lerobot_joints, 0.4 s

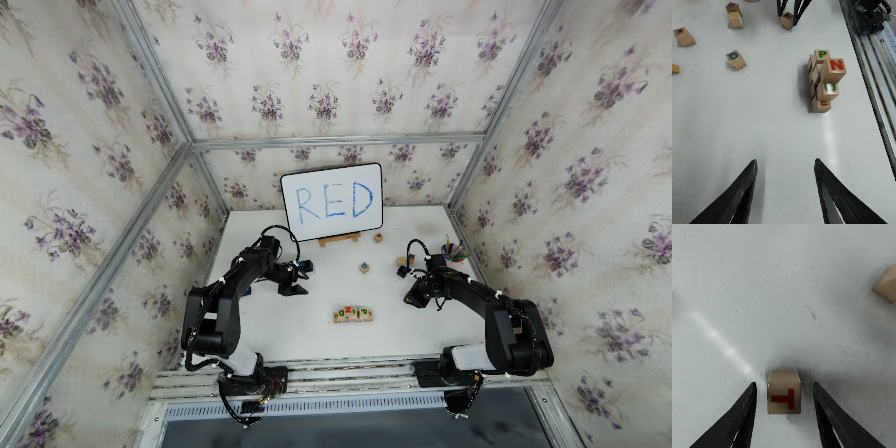R joints 2 81 36 -29 -17 -42, 257 -239 30, 27 31 -91, 74 -67 -1, 51. L joints -9 92 60 -52 45 79, 268 147 116, -1 -70 -71, -100 0 1, 52. Camera -141 53 910, 66 -2 -76, -4 -100 0
{"right_j1.pos": 1.8, "right_j2.pos": 81.3, "right_j3.pos": 36.1, "right_j4.pos": -28.7, "right_j5.pos": -16.7, "right_j6.pos": -41.7, "right_grip.pos": 56, "left_j1.pos": -8.7, "left_j2.pos": 91.7, "left_j3.pos": 59.8, "left_j4.pos": -51.8, "left_j5.pos": 44.7, "left_j6.pos": 79.3, "left_grip.pos": 56}

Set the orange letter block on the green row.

{"right_j1.pos": 1.7, "right_j2.pos": 81.5, "right_j3.pos": 34.4, "right_j4.pos": -26.8, "right_j5.pos": -16.6, "right_j6.pos": -41.4, "right_grip.pos": 57, "left_j1.pos": -8.7, "left_j2.pos": 91.7, "left_j3.pos": 59.8, "left_j4.pos": -51.8, "left_j5.pos": 44.7, "left_j6.pos": 79.3, "left_grip.pos": 56}
